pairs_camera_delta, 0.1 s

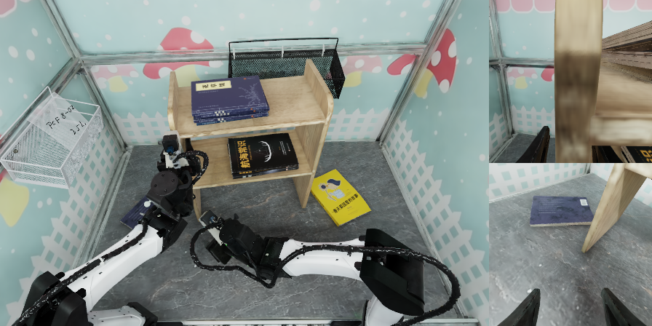R -92 209 802, -63 -8 77, 61 -66 43, 62. L -173 -58 727, -14 -86 49, 99 -12 7, 37. Camera 877, -2 -66 -75

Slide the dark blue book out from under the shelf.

R: rotation rx=-0.1 ry=+0.0 rz=-0.1 grip=+1 | L: position x=-4 y=+32 z=+29 rotation rx=-6.2 ry=-3.8 rz=-0.1 grip=+17
